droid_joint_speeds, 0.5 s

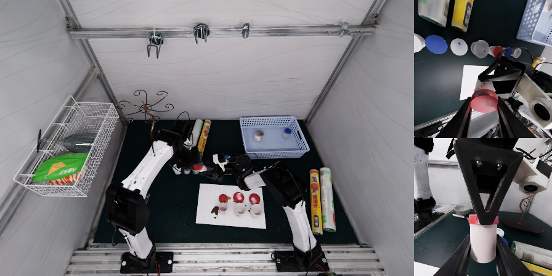R joints 32 131 64 78 -61 6, 341 87 142, -7 99 10, 100 6 6, 36. L joints -21 102 96 -69 23 -33, 338 106 182, 8 -45 -89, 14 -88 46, 41. Camera -83 62 905, 62 0 -78, -1 -100 -1

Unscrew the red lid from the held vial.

[0.00, 0.00, 0.00, 0.00, 0.00, 0.00, 0.76, 0.00, 0.00, 0.06, -0.08, -0.03, -0.06, 0.64]
